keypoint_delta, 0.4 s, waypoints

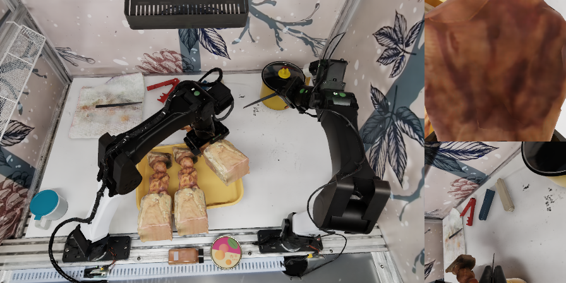R 215 619 540, -46 58 67, 68 72 -16, 1. L -5 734 408, 14 99 -2, 81 -10 58, 78. Camera 883, 1 86 50, 100 -1 0

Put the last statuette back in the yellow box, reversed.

R500500500502502499496496501 L514482444486499436538493508
